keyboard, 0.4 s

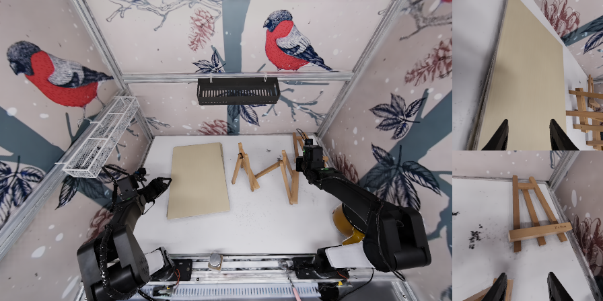R 388 642 471, 34 59 73, 94 -26 -23, 44. L -288 685 374, 38 55 74, 68 -71 18, 44. Camera 797, -1 77 64, 100 1 0

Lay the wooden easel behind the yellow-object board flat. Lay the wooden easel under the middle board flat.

R> a31 r16 s91 i8 e1 l7 L> d66 r35 s5 k2 q1 j9 x1
